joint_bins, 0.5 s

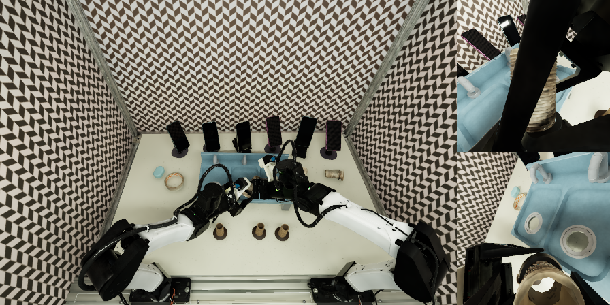R joints 38 79 55 -11 -18 34, 290 -8 194, 41 72 -56, 39 -69 -61, 66. L joints -41 80 32 30 12 12, 287 10 164, 56 -77 -31, -82 -55 -12, 56. Camera -117 67 892, 63 1 -78, 0 -100 -1

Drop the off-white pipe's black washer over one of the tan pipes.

132 130 123 135 130 130 180 128 129 129 128 128 128 103
